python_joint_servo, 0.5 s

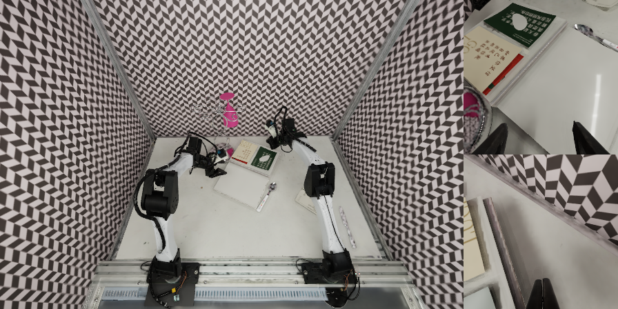R joints 9 154 143 -36 -22 -21, 647 -136 68, 56 47 -69, 63 -77 -1, 0. L joints -8 117 85 -32 48 62, 439 118 101, 18 -78 -60, -98 -18 -6, 64. Camera -108 61 881, 63 1 -78, 0 -100 -1
right.servo_j([0.155, 2.681, 2.492, -0.627, -0.384, -0.373])
right.gripper.move(0.000)
left.servo_j([-0.139, 2.034, 1.483, -0.562, 0.839, 1.082])
left.gripper.move(0.064)

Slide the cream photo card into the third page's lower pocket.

right.servo_j([0.089, 2.690, 2.477, -0.548, -0.537, -0.447])
left.gripper.move(0.065)
